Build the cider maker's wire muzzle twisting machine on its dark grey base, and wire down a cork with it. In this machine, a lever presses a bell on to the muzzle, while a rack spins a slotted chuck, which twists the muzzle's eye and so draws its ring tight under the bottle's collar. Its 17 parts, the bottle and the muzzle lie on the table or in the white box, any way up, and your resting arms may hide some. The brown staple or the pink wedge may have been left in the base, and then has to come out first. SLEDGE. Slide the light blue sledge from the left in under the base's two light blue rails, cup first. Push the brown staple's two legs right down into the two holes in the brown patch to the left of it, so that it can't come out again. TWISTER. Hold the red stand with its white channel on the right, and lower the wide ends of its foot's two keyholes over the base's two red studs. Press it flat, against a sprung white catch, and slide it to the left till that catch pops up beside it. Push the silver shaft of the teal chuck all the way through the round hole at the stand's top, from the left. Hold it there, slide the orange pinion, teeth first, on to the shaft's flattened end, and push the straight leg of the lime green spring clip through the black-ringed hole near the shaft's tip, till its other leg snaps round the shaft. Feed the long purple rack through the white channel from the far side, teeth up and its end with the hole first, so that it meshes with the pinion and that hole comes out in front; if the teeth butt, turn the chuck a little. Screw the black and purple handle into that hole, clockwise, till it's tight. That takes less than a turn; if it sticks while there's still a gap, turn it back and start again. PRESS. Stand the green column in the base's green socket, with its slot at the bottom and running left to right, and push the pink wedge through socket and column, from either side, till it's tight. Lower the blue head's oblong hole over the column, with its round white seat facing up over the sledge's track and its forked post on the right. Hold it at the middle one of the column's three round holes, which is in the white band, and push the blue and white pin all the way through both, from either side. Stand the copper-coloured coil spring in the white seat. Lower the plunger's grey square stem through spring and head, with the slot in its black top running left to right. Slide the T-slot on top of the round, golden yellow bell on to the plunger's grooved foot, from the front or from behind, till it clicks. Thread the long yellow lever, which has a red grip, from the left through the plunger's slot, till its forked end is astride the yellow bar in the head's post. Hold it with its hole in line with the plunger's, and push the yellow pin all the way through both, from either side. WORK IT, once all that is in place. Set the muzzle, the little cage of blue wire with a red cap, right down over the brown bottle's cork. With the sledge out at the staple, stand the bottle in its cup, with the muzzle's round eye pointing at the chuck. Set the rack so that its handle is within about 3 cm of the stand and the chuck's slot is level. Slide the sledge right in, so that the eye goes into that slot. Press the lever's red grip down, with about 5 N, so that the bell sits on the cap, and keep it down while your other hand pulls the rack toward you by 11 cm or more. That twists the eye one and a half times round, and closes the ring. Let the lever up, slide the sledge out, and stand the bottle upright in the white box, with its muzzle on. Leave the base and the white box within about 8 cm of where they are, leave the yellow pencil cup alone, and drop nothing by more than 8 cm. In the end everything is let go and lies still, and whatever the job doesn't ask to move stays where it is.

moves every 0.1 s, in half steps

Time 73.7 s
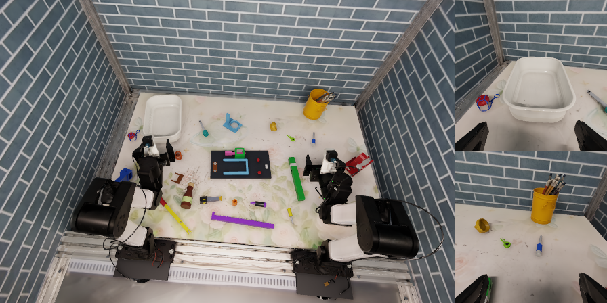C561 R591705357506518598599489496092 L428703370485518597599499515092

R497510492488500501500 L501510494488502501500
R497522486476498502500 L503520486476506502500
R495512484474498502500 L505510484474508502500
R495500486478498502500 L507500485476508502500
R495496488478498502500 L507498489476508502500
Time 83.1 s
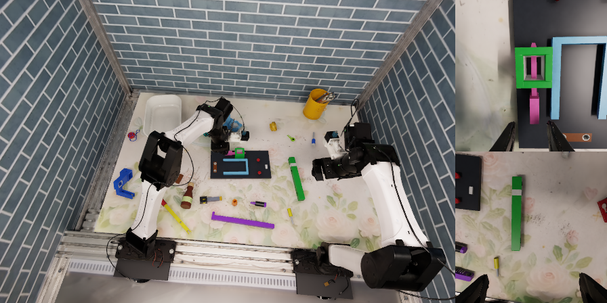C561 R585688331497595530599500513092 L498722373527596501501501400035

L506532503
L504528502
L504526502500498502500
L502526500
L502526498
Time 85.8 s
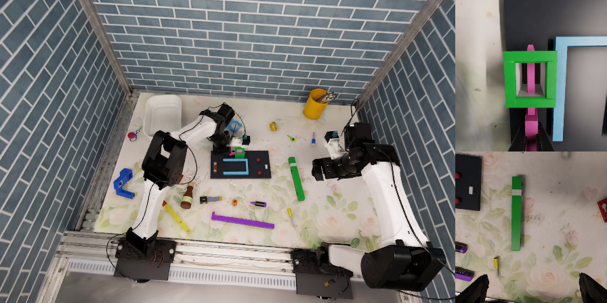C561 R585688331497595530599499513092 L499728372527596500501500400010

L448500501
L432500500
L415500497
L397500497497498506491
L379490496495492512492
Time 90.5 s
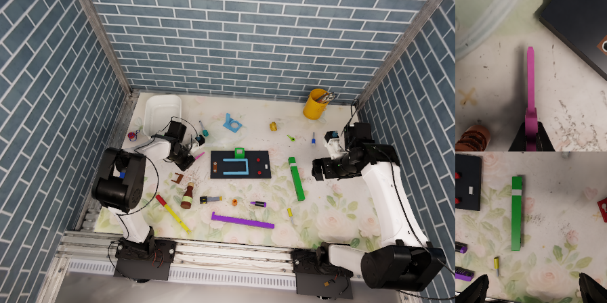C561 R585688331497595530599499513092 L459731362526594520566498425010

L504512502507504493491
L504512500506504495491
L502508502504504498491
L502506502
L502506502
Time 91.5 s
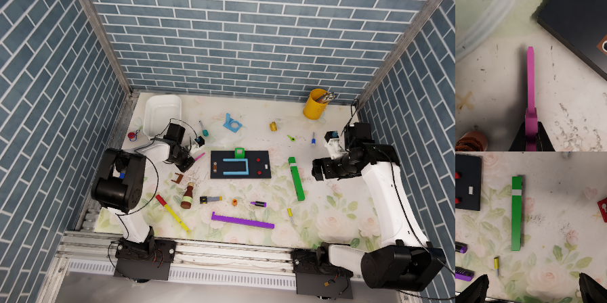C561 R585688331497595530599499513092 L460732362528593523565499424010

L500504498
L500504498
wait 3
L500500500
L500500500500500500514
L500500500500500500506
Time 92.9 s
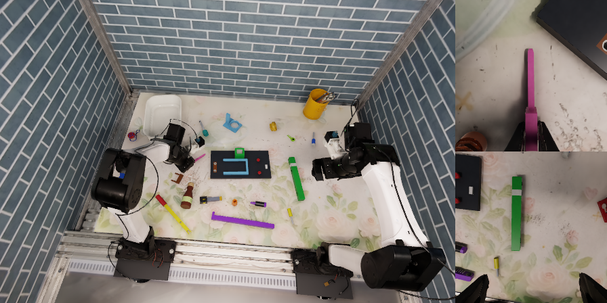C561 R585688331497595530599499513092 L460732362529593523564499424018

L500500500500500500513
L500500500500500500508
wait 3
L500500498
L500502496498500500500
L493490489496500500500
L488476481494500503500
L484450479496498500500
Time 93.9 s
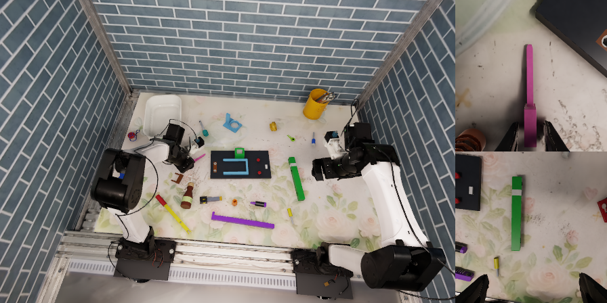C561 R585688331497595530599499513092 L459732360528594521565498424028

L482422481500494500500
L513410507512490495500
L543412528519486492500
L560436549519484490500
L566454563517486488500
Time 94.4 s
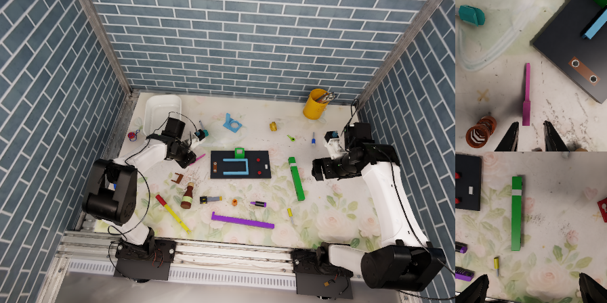C561 R585688331497595530599499513092 L464719362532590529568500426028

L557464573519484488500
L552476586517484490500
L552486588517484490500
L554486596517486490500
L543484579515486491500
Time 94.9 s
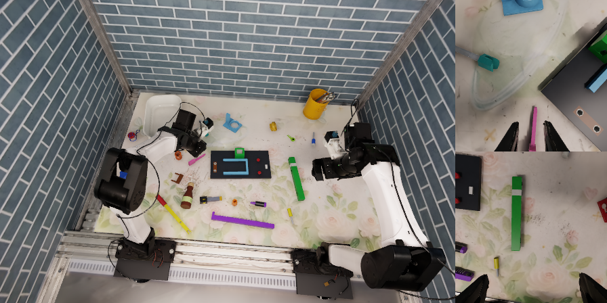C561 R585688331497595530599499513092 L473718376536586537572500431028

L543484581517488490506
L545484584517488490506
L552488594517488490500
L557488599517488490500
L557490597517486490500
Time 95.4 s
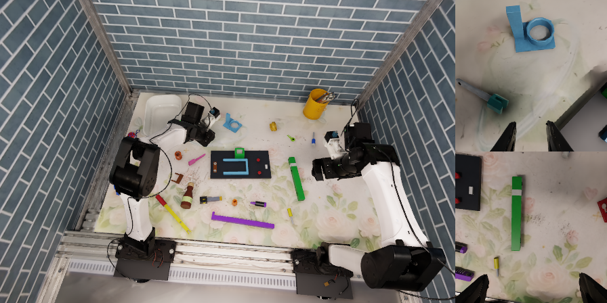C561 R585688331497595530599499513092 L482718390539581544575500434033

L556488595517486490500
L552488592517486490500
L547488582515488491500
L540488573513488493500
L533488559511490493500
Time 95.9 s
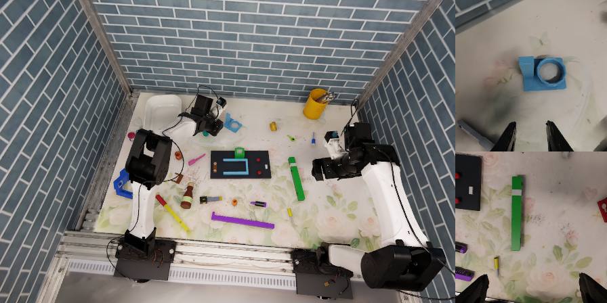C561 R585688331497595530599499513092 L490718404541576551578499438033

L528490550512492495505
L526492542510492495505
L523492538510494497500
L523492536510494497500
L523490534510494497500
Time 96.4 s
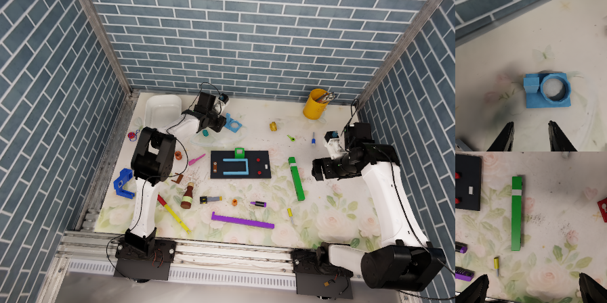C561 R585688331497595530599499513092 L493718410542574553579498439038

L521490532510494497500
L521492532510494497500
L519492530508494499500
L516492525508494499500
L514492519506494499500
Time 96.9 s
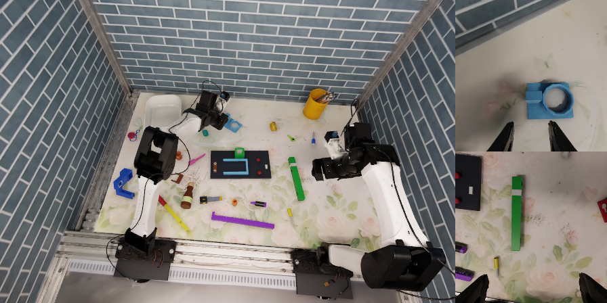C561 R585688331497595530599499513092 L495718413543572555580499440038

L511494513506496499500
L511494513506496499500
L511494513506496501500
L509494513506496499500
L507494511
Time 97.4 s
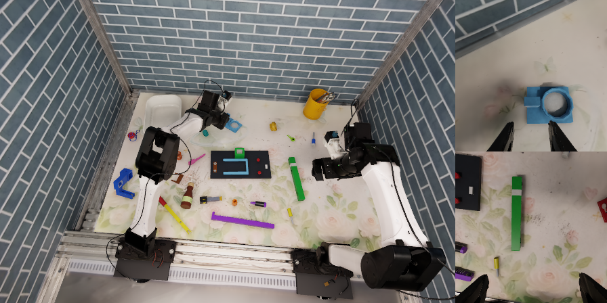C561 R585688331497595530599499513092 L496718414542571556580500441038

L501496506
L498498504
hold
hold
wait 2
L507516507
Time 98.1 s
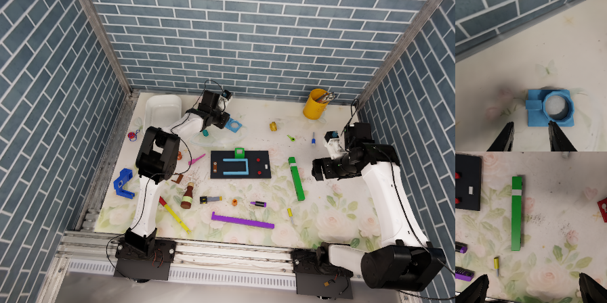C561 R585688331497595530599499513092 L496717415541570558581500441038

L511528515496500500500
L513530515
L513532511
L512526505
L513518507
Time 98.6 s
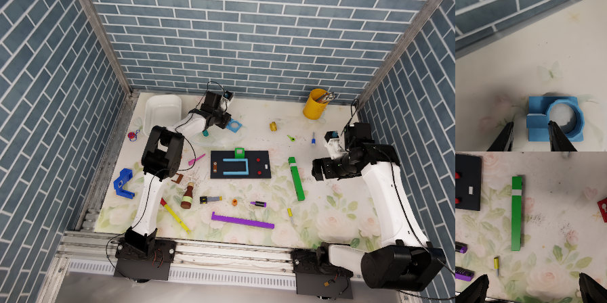C561 R585688331497595530599499513092 L498722418541571557581499442038

L512514505
L510514503
L508516503
L508518503
L508518503
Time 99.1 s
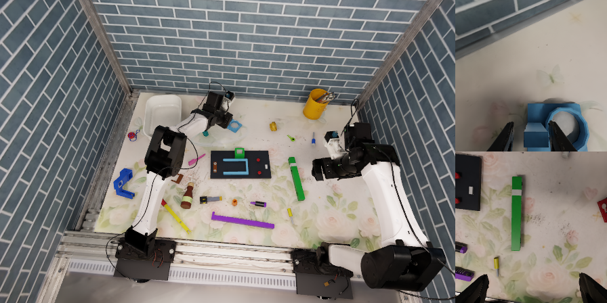C561 R585688331497595530599499513092 L500725420542571557581499442038

L506512499
L506508497
L503504494498502502485
L503504494498502502485
L501506494496500502492
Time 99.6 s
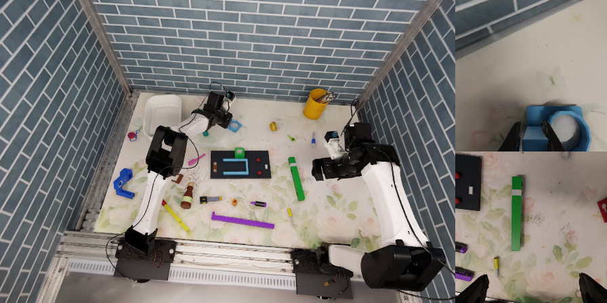C561 R585688331497595530599499513092 L501725421542570557581499441024

L501506494
L501506494
L499508494
L497508494496500500486
L498506496498500500486
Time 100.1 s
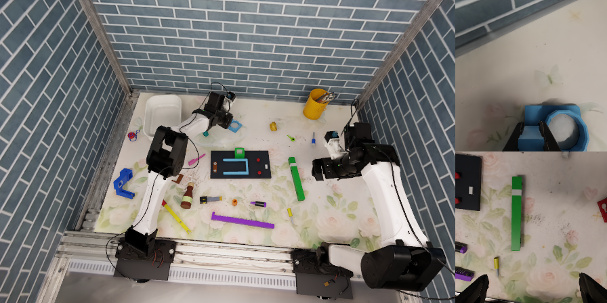C561 R585688331497595530599499513092 L501726420542571557581499441018

L498504498498500500492
L498502498500500500492
L498502498500500500492
L498502498
L498502498
L498502498
L498504498
L498504498
hold
L498502498
L498504498
L498504496
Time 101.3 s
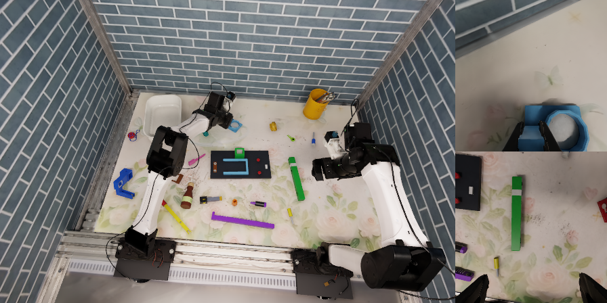C561 R585688331497595530599499513092 L501726420542571557581499441018

L498504496
L498504496
L498504496
L498504496
L498504496
L498504496
L494474499498496500490
L492444501500492500490
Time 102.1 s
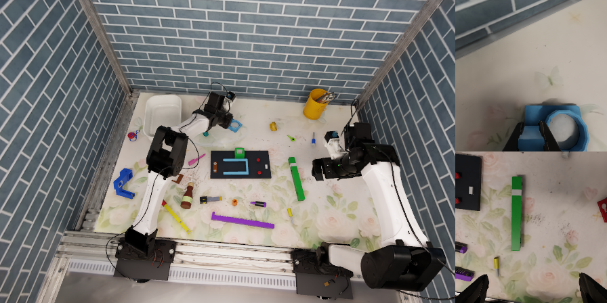C561 R585688331497595530599499513092 L501726420542571557581499441018

L476428480502478498490
L465412465508466495490
L457412449511458493490
L464410451517458490490
L470408460523458488490
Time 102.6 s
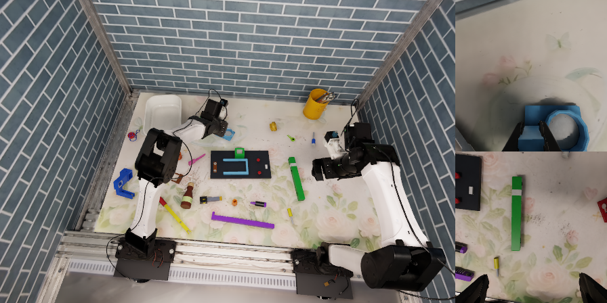C561 R585688331497595530599499513092 L491725405527578557591500458018

L485410493527468488490
L486408495527468488490
L483412489527468488490
L473418464525464488490
L484418477525470488490
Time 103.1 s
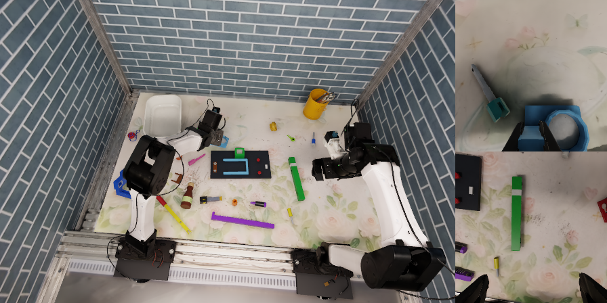C561 R585688331497595530599499513092 L484722392514578561597502475018

L486418479525470486490
L486422477525470486490
L476430458523468488490
L486432475523474490490
L492434475523476488490
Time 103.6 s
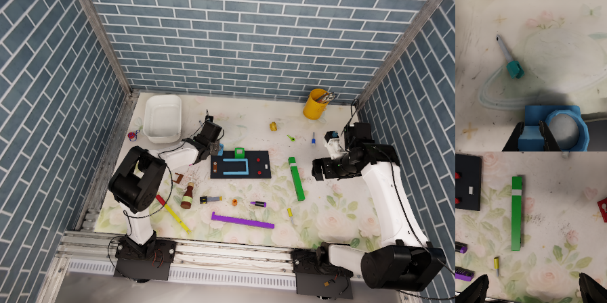C561 R585688331497595530599499513092 L478719380505576565599503489018

L491444467521478488490
L490452457519480490490
L496456450519482490490
L500458456519484490490
L501462464517486490490
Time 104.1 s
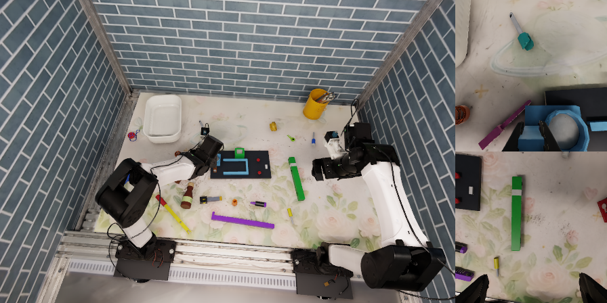C561 R585688331497595530599499513092 L475720365500575566600504496018

L504466474517488490490
L504466482517488490490
L507468485517490490490
L509466493517492488490
L512468505517492488490
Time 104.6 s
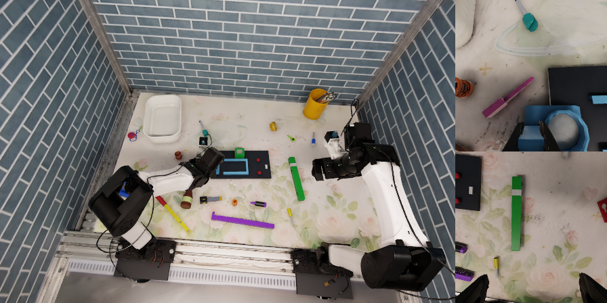C561 R585688331497595530599499513092 L474721357497575566600504499018

L515472513515494491490
L517476517515496491490
L517482517513498491490
L517488517513498493490
L517490517511498493490
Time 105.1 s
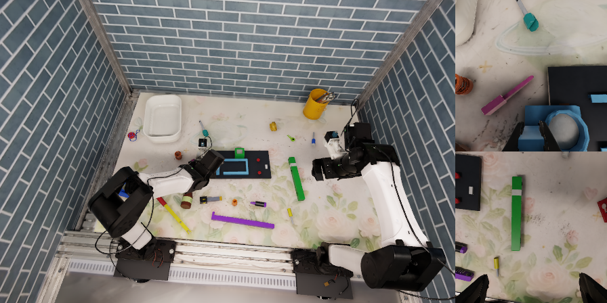C561 R585688331497595530599499513092 L475722357498573568600502501018

L517488517512498495490
L515488515510498495490
L513488513508498495490
L513488513508500495490
L513488513508500497490
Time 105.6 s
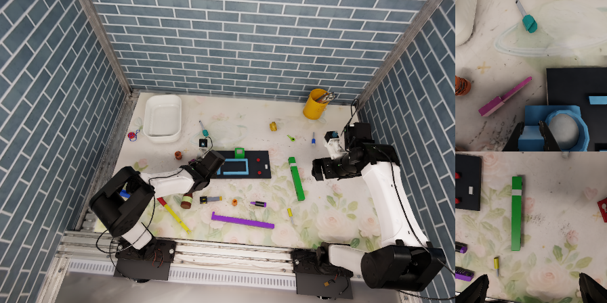C561 R585688331497595530599499513092 L475722357498573569600501501018

L513488513508500497490
L511488513506500497490
L509488511506500497490
L507486509
L507488509
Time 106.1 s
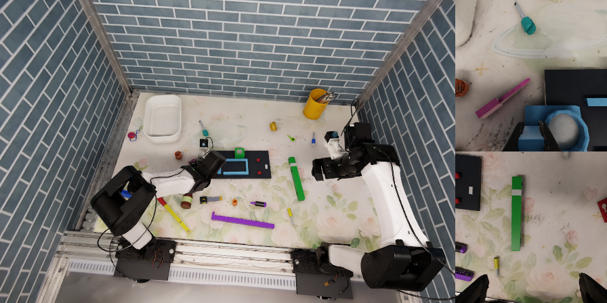C561 R585688331497595530599499513092 L476722358498572570600501501018

L507488507
L507488507
L505488508
L505490506
L502494504
L500496502
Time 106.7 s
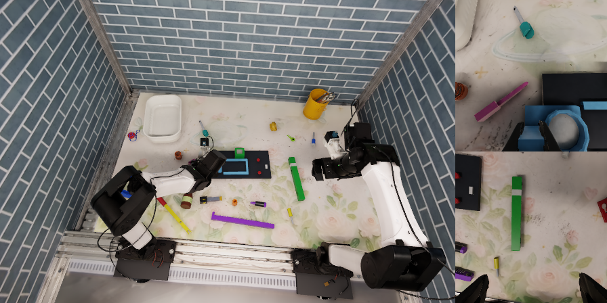C561 R585688331497595530599499513092 L477721359499571571600500501018

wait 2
L502502500500500498490
L506504501500500496490
L506508499
L504514498498500496490
L502516496496500498514
L499516494
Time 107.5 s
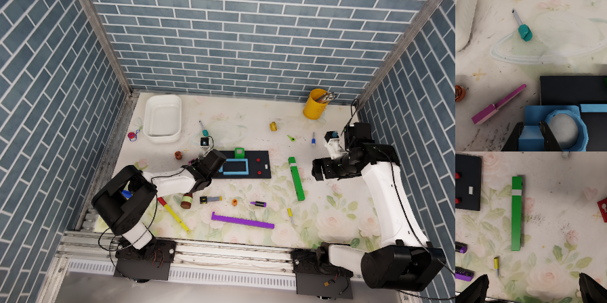C561 R585688331497595530599499513092 L477721359500570572600499501019

L499514494
L499514494494500499490
L499516492494500499490
L499516492494500499494
L499514492
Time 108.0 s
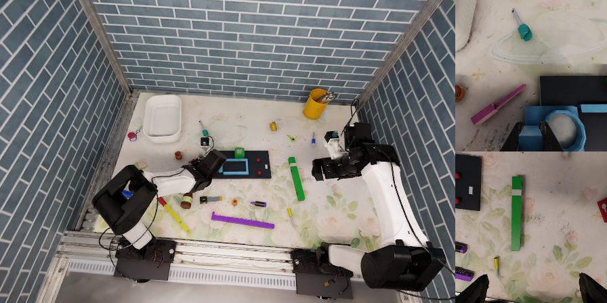C561 R585688331497595530599499513092 L477721359500570572600499501021

L499512492
L499510494
L497508494
L495508494
L500506496
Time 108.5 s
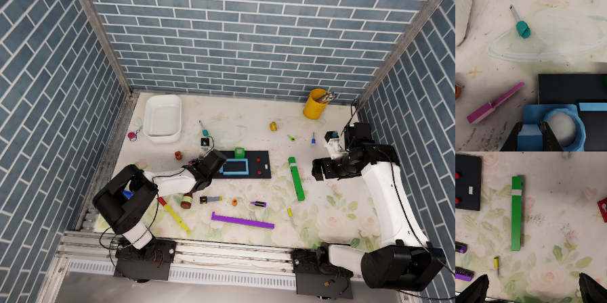C561 R585688331497595530599499513092 L478722359501571571600498501021

L504504496498498504500
L510504497
L514500499
L518492502
L520488504
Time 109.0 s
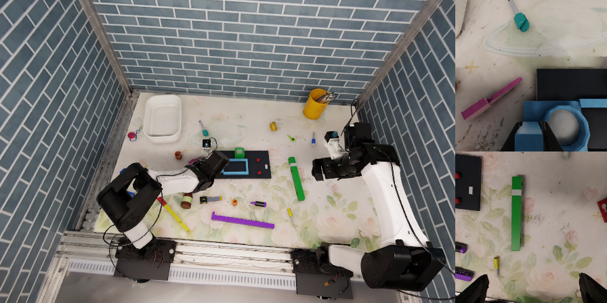C561 R585688331497595530599499513092 L480724358500572569600499502021

L531488505
L531488505
L529488506
L524488504
L518490504504496504500
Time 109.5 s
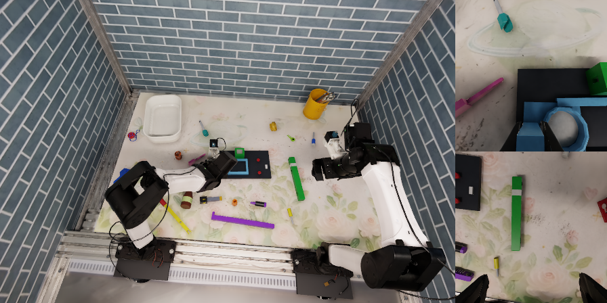C561 R585688331497595530599499513092 L486723358501573569600498500021

L515490507504496504500
L515490507504498504500
L515488507504498504500
L514488505506498503500
L510488505506498503500
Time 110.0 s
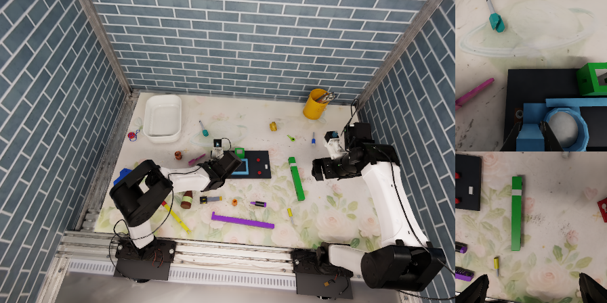C561 R585688331497595530599499513092 L490724358502572569600498500021

L505490506504496504500
L501488508504496504500
L499488508504496504500
L497490506504498504500
L497490506504498504500
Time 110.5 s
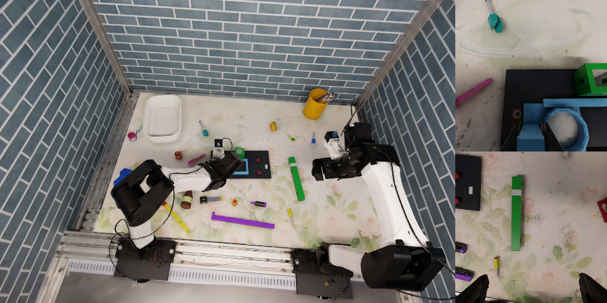C561 R585688331497595530599499513092 L490723358501572569600498501021

L498490504504498504500
L498492504
L498496502
hold
hold
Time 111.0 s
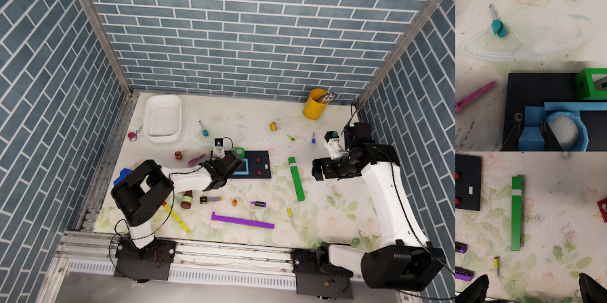C561 R585688331497595530599499513092 L490722359500571570600499502021

hold
hold
L495494488498498502508
L490488477496498504508
L491474465496498504508
L494458458498500500500
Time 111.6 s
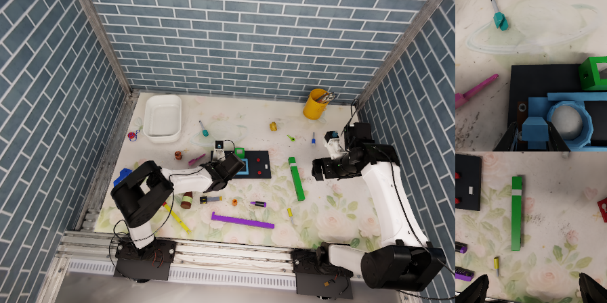C561 R585688331497595530599499513092 L489722355497573568600503501030

L497450464498508502500
L497452468495516506500
L486466477487526517500
L480474480482534524500
L478480482478540526500
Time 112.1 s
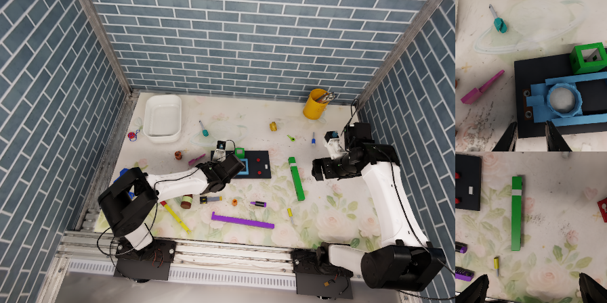C561 R585688331497595530599499513092 L488716350499576565599511489031

L479480484476544526500
L477482488476542524500
L481484488476542524500
L481486486478544524500
L479486484476544524500
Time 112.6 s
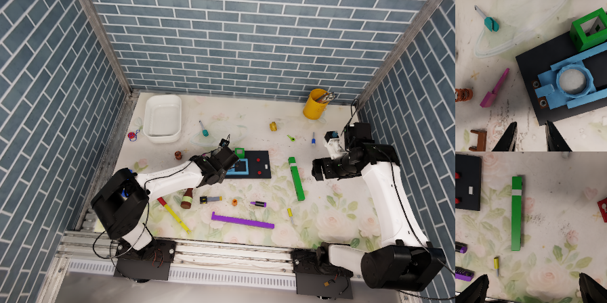C561 R585688331497595530599499513092 L483714349498583555590526465031

L474486482476544524500
L475484484476544522500
L472486482476546524500
L470488483476546524500
L470488483476546524500
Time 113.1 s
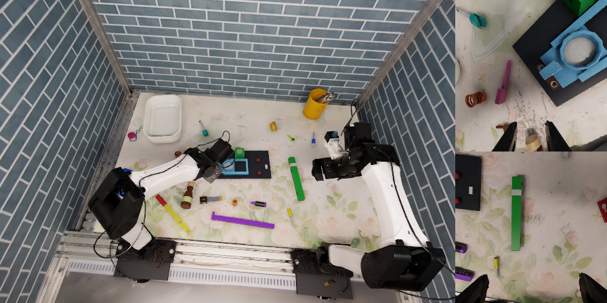C561 R585688331497595530599499513092 L477713348494589545573534441031

L468488483474546524500
L468488483474544524500
L466490481474544524500
L466498481474544524500
L464502479472544527500
